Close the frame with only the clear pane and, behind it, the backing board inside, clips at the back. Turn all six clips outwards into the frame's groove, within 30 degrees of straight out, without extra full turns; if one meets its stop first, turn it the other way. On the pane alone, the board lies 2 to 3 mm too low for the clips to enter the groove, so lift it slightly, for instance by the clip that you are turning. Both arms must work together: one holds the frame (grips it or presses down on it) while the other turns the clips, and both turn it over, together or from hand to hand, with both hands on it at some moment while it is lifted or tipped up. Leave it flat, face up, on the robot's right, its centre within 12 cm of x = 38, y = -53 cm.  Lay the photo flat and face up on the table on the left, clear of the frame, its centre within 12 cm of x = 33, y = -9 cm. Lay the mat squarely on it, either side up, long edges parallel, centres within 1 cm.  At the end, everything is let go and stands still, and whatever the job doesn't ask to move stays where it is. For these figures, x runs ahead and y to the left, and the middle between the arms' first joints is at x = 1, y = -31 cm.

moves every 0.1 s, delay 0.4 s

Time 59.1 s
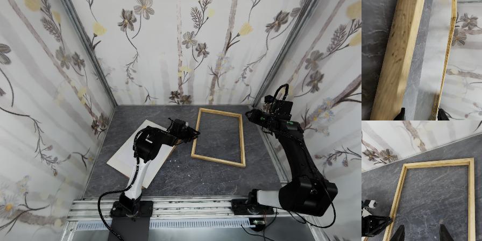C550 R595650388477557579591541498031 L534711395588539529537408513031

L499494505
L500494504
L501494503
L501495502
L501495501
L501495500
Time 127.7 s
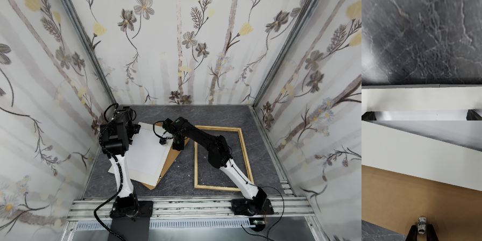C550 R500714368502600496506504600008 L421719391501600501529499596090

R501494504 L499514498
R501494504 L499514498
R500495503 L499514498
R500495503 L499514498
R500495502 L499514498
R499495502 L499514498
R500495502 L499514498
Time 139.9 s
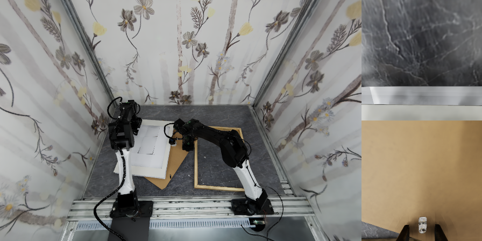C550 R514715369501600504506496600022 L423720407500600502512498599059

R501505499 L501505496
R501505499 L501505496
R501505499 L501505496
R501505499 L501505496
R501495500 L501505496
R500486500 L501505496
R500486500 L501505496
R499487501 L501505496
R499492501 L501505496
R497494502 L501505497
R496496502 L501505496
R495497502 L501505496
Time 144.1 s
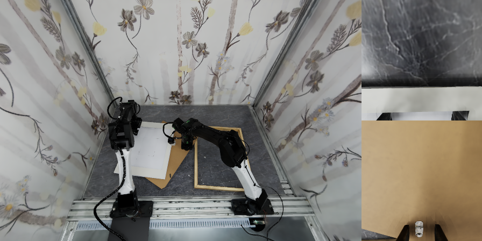C550 R512714370501600504506495600022 L423720407500600502512498599059

R503506498 L501505497
R503506498 L501505497
R503506498 L501505496
R503505497 L501505497
R503506498 L501505496
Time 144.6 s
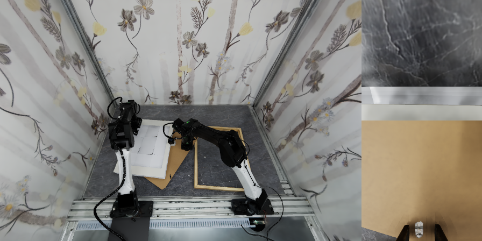C550 R512715370501600505506495600022 L423720407500600502512498599059

R503505498 L501505496
R503505497 L501505497
R503505497 L501505497
R503505498 L501505497
R501504497499500498478 L501506497497499500500
R500502497499500498478 L500508498496499500500
R500502500500500499493 L500509498496499500500
R500502500500500499494 L500510499497499500500
R500502500500500499494 L500510498
R500502500 L500510498
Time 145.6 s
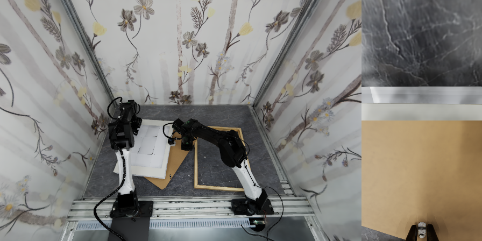C550 R512715370501600504506496600008 L423720407500600501512499599059

R500501500498500498494 L501510498
R500499500497500497494 L501510498
R499497500495500496494 L501510498
R500494499493500496494 L501510498
R501494499493500496494 L500510498
R501493499494500497494 L501509498
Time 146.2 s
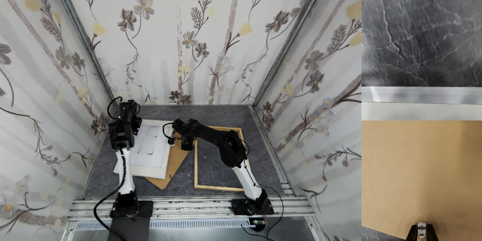C550 R512715370501600503506497600007 L423720407501600500512500599059

R501494499496500499494 L501509498
R501495500 L500509498
R501495500 L501509498
R501495499 L501509498
R500495499 L501509498
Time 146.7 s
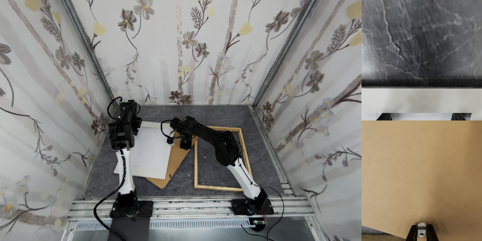C550 R512714370507600497506502600007 L423720407501600500512500599059

R500495499 L501509498
R500495498 L501509498
R499496498 L501509498
R499496498 L501509498
R499496498 L501509498
R499496498 L501509498
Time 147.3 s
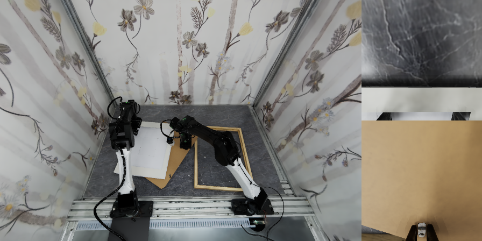C550 R512714370508600497506503600008 L423720407500600500512500599059

R499496498 L501509498
R499497498 L501509498
R499497499 L501509498
R499497499 L501509498
R499497499 L501509498
R499498500 L501509498
R499498500 L500509498
R500498500 L501509498
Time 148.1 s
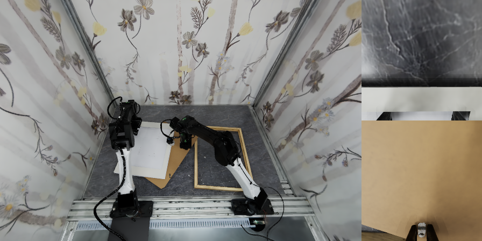C550 R512714370508600496506504600008 L423720407500600500512500599059

L501509498
L501509498
L501509498
L501509498
L501509498
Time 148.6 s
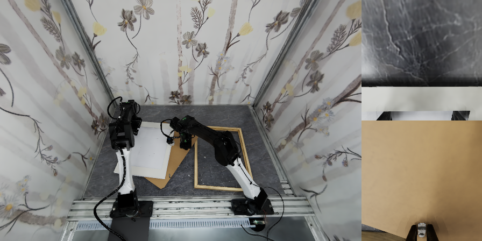C550 R512714369507600495506505600008 L423720407500600500512500599059

L501509498
L501509498
R502498501 L501509498
R504498501 L501509498
R507498501 L501509498
R510497502501499499494 L501509498
R513496502 L501509498
R514495502 L501509498
R512496502 L501509498
R512495503 L501509498
R511496504 L501509498
R511495504 L501509498
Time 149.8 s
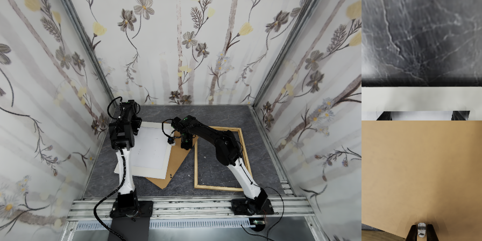C550 R514714369506600494505505600008 L423720407500600500512500599059

R512495505 L501509498
R513495505502499497494 L501509498
R512495505502500497494 L501509498
R512495505502500497494 L500509498
R511495504502500497494 L500509498
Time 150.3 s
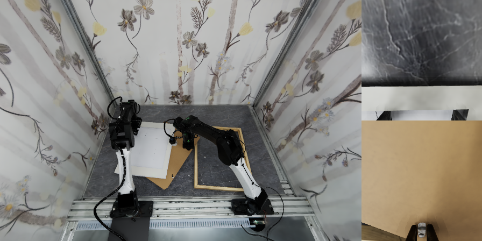C550 R516714369506600494504506600008 L423720407500600500511500599059

R511495504502500497494 L500510498
R511495504502500496494 L500509498
R511495504502501496494 L500509498
R510495504502501496494 L500510498
R509496503502501497494 L500509498
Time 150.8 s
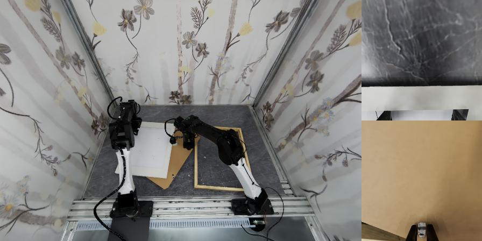C550 R516714369505600493503506600008 L423720407500600500510500599059

R507496502502500497494 L500510498
R505498503502500497494 L500510498
R499501503 L500509498
R496503503 L500509498
R496503503 L500509498
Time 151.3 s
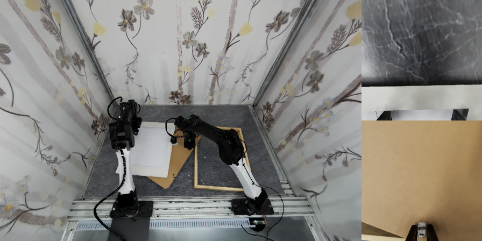C550 R518713369506600493504507600008 L424720407500600500510500600059

R497503504 L500509498
R498503505 L500509498
R498503504 L500509498
R498502503 L500509498
R498502502 L500509498
R497502501 L500509498
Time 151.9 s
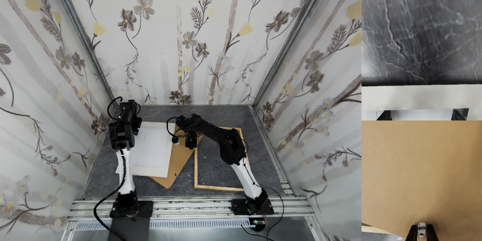C550 R520712370508599493505506600008 L424720407500600500510500600059

R498503501 L500509498
R498503500 L500510498
R498504499 L500509498
R498504499 L500510498
R498504499 L500509498
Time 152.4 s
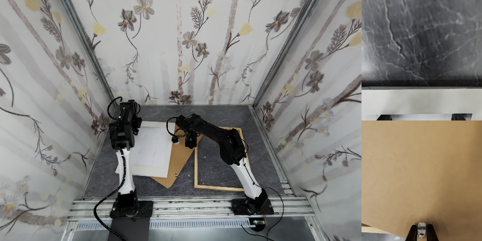C550 R520712371508600495505504600008 L424720407500600500510500600059

R498504499 L500509498
R498503499 L500509498
R499503499 L500509498
R499502498 L500509498
R499501498 L500509498
R499501498 L500509498
R499501498 L500509498
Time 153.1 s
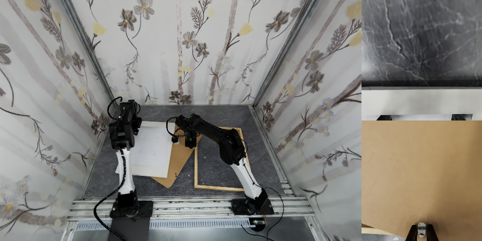C550 R519712371508600496505504600008 L424720407500600500510500600059

R502501499 L500509498
R504500499 L500509498
R511500500 L500509498
R517498501500499500494 L500509498
R522495501 L500509498
R527491501500498498494 L500509498
R533490502500499497494 L500509498
R536489501500499497494 L500509498
R538488500500498497494 L500509498
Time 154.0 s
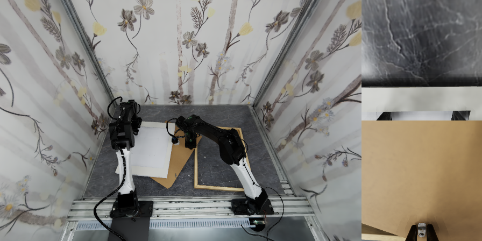C550 R520714371508600496504504600008 L424720407500600500510500600059

R538487500500498496494 L500510498
R538486501500497497494 L500509498
R537486501501497497494 L500509498
R537485501501497497494 L500509498
R536485501501497497494 L500509498
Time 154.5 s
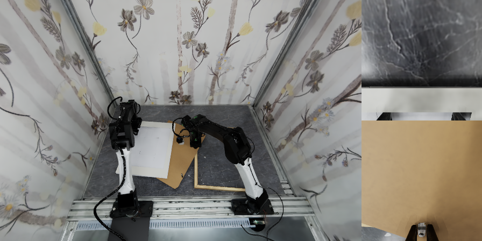C550 R528714372508600496503504600008 L424720407500600500510500600059

R534485502502497497494 L500509498
R532485501502497498494 L500509498
R527485500502497498494 L500509498
R523485500502497498494 L500509498
R519485500502497499494 L500509498
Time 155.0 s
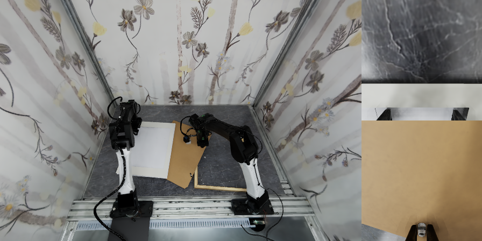C550 R539713374510599495501504600008 L424720407500600500510500600059

R518485500503498499494 L500509498
R519485500503498499494 L500509498
R517485500503498499494 L500509498
R517485501503498499494 L500509498
R516485501503499499494 L500509498
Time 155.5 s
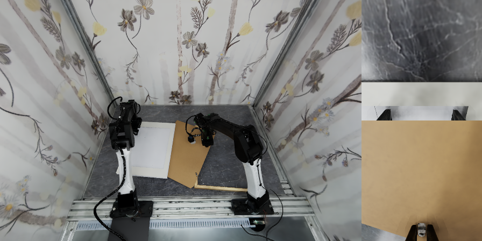C550 R546713374512599496499504600008 L424720407500600500510500600059

R514485501 L500509498
R512486500 L500509498
R510486500 L500509498
R509486500 L500509498
R509486500 L500509498
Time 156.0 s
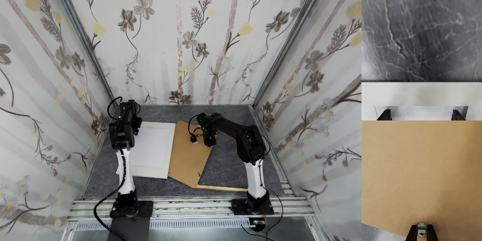C550 R549712375513599496498504600008 L424720407500600500510500600059

R509486500 L500509498
R507487500 L500509498
R503491499 L500509498
R500497498 L500509498
R498501497 L500509498
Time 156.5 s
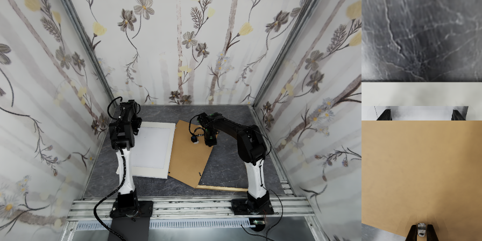C550 R551712375513599497498503600008 L424720407500600500510500600059

R497502497 L500509498
R497501497 L500509498
R497501498 L500509498
R497501498 L500509498
R497501499 L500509498
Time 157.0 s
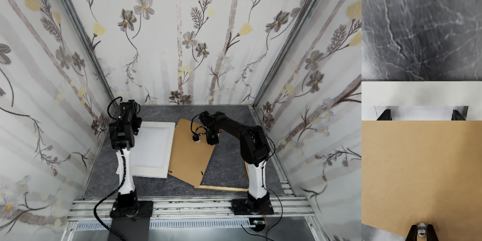C550 R553708376515599500498500600008 L424720407500600500510500600059

R497501499 L500509498
R497501499 L500509498
R498501500 L500509498
L500509498
L500509498
L500509498
L500509498
R503501501 L500509498
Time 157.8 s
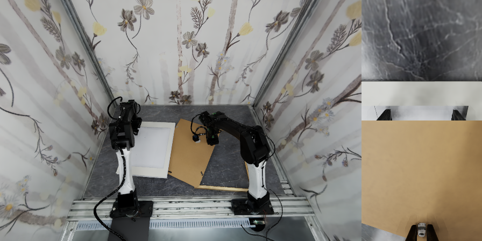C550 R552709375514599499498501600008 L424720407500600500510500600059

R507500501500499501494 L500509498
R516500502 L500509498
R525499504502498501494 L500509498
R531495507504498501494 L500509498
R532493509505497501494 L500509498
R531494511505496501494 L500509498
R530497511505495501494 L500509498
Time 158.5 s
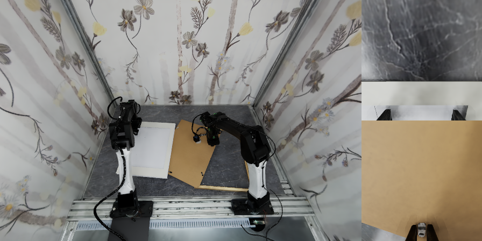C550 R554710374513599496498504600008 L424720407500600500510500600059

R531500509504495502494 L500509498
R531502509503495502494 L500509498
R532502510504495503494 L500509498
R533503512504495503494 L500509498
R533504510503495502494 L500509498
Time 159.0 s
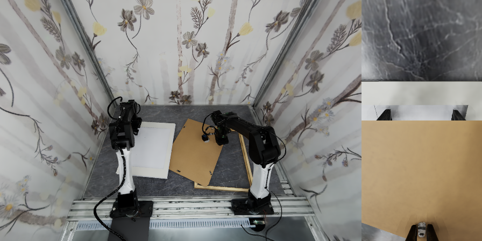C550 R567709376510600498497502600008 L424720407500600500510500600059

R532505510503494502494 L500509498
R529505508503494502494 L500509498
R528505507502495502494 L500509498
R526504507502495501494 L500509498
R523504506502495501494 L500509498
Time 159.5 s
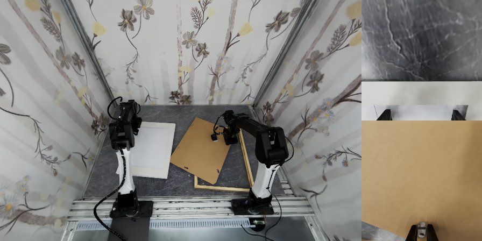C550 R580711378505600499495502600008 L424720407500600500510500600059

R520505505501496501494 L500497498
R517506504501496501494 L500486498
R514507503500497501494 L500479498
R510507502 L500473498
R507507501 L500469498
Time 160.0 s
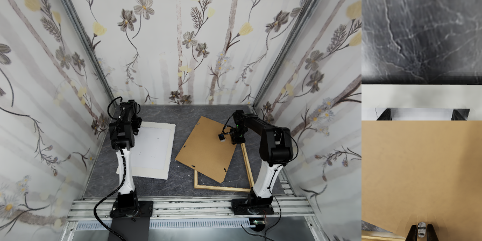C550 R591712380501600500491500600008 L424720407500600500510500600059

R505507501 L500467498
R504507501 L500469498
R504508501 L500473497
R503508501 L500475496
R503507501 L500476497
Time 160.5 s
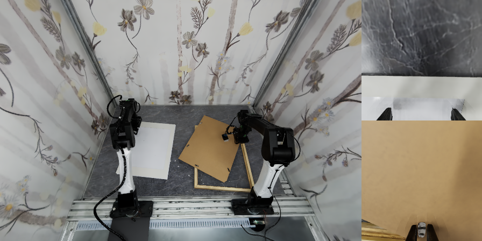C550 R595712381500600501489499599008 L423717407501600498510502600059

R503508501 L500475498
R503507501 L500475499
R502507501 L500478497
R502506501 L500481496
R502504501 L500483497
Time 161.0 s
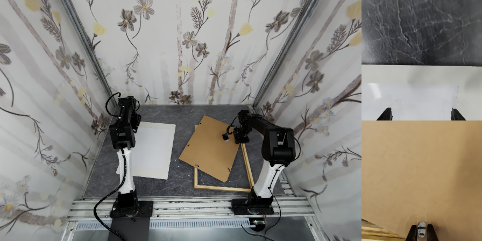C550 R595712381500600502488498599008 L423713407501600498509502600059

R502502502 L500483498
R502500502 L500483498502502500500
R502500502 L500483499502502500500
R502500502 L500483499502502500500
R502500501 L500484500503502501500
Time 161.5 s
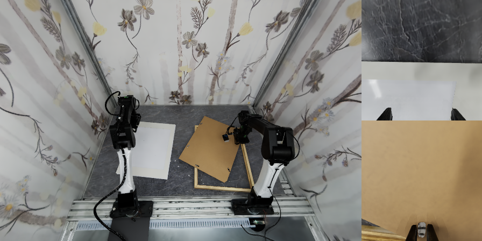C550 R596714381499600500489500599008 L423711407501600497509503600059

L500485502503501501500
L500487502503500501500
L500489502
L500492502
L500495502
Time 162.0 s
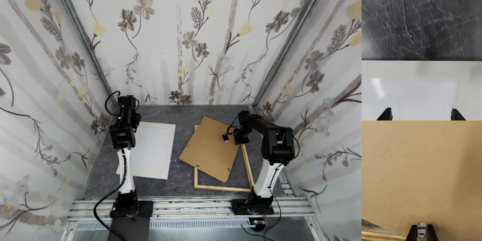C550 R596714381499600500489500599008 L424710406501600496511504599059

hold
hold
L501502500
L501502500
L501502500
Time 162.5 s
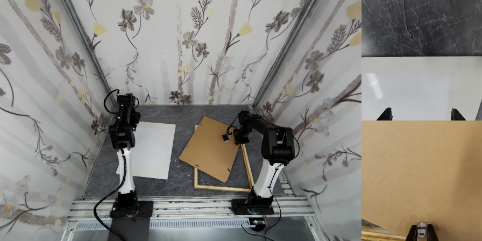C550 R596714381499600500489500599007 L423707406500600499511501599059

L500502500
L500502500
L500502500
L500502500
L500502500
L509501497500504500500
L518500494500508500500
L540495487500518500494
L557487486503527499494
L569482483505534499494
L574482484506536499500
L573485483505537499500
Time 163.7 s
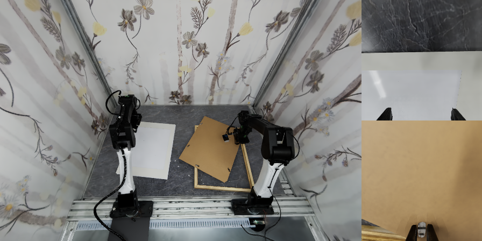C550 R596714381499600500489500599007 L427708404500600495515505599058

L571489482504537499500
L570494479502537499491
L570496478501537499491
L569499478501536499488
L567501477501535499492
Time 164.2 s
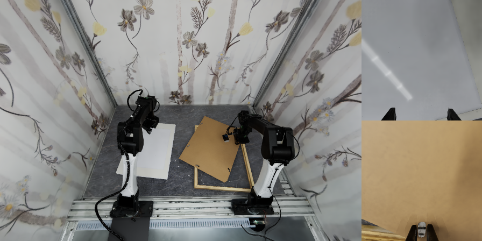C550 R596714381499600500489500599007 L457702395499600498555502584051

L568502477501535499488
L570502477500536499491
L569504480500536499488
L567510481499535500492
L546525483496526502494
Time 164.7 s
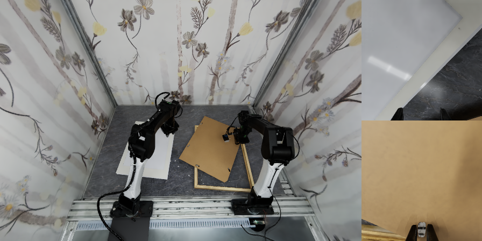C550 R596714381499600500489500599007 L487700386499600499587501549034

L527533487495518503500
L509532493495510502500
L501527500496505501500
L499523501497503501500
L500519502498502500500
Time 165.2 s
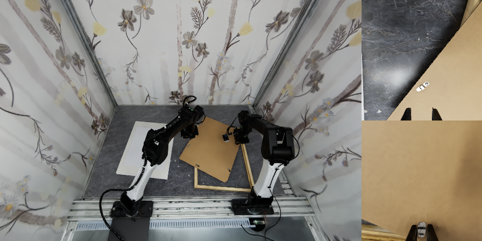C550 R596714381500600500489500599007 L515700378502600504600498508019

L499518502497501500500
L499516501497501501500
L499514502
L499514502
L500513502
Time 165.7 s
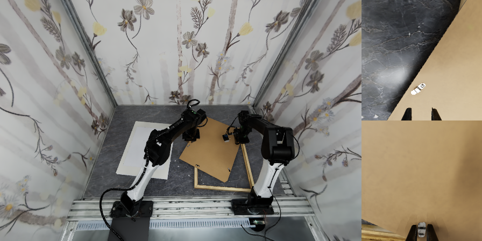C550 R596714381500600500489500599007 L516704376500600502600500502019

L500508502
L501503502
L502498501
L502497501
L501498501
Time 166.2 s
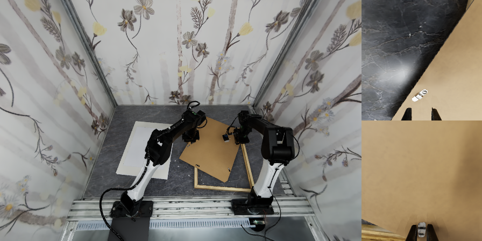C550 R596714381500600500489500599007 L516707376499600499600501502019

hold
hold
hold
L500500500500507500500
L500500500500513500500
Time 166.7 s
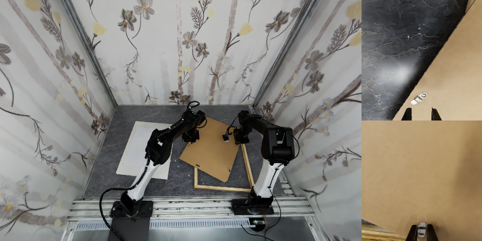C550 R596714381500600500489500599007 L516708377500600499600500501019

L500501500501528500500
L500502500501540500500
L499503499501548500504
L498504498500551501500
L497503497500544501500
L498501498500537501500
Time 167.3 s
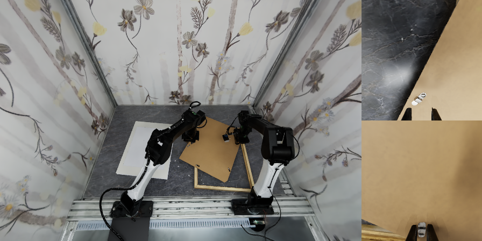C550 R596714381500600500489500599007 L516708377500600500599500486019

L498501498500524501500
L498501498500514500500
L498501498500507500500
L498501498500504500500
L498499498
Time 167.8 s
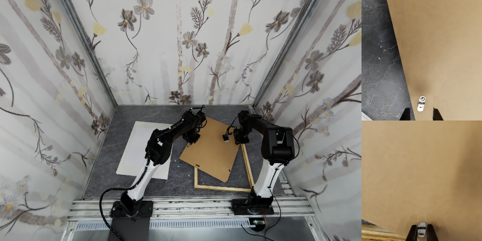C550 R596714381500600500489500599007 L517709377500600500579500439022

L498499498
L498498499
L500496500
L500494501
L500494501
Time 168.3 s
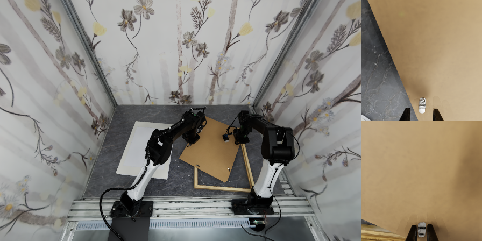C550 R596714381500600500489500599007 L516710377500600499573500432022

L500494500
L500495500
L501496500
L501498500
hold
hold
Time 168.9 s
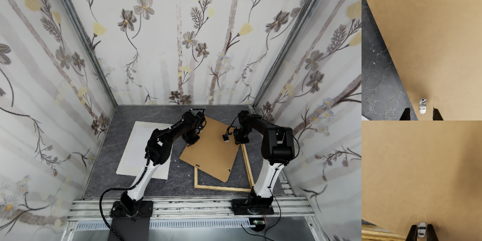C550 R596714381500600500489500599007 L516710377500600499573499431022

hold
L500503499
L500505498
L499509498
L500509498
L501508500
L502506501
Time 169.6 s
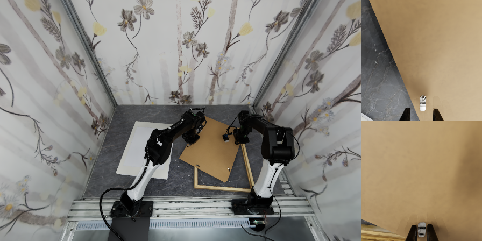C550 R596714381500600500489500599007 L516709377500600500573500431022

L503504501
L502505501
L501506500
L501506500
L501506500
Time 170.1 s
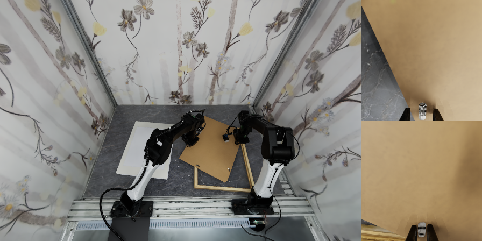C550 R596714381500600500489500599007 L515713376500600499573499431022

L501505500
L501505500
L501505500
L501505499
L501505499
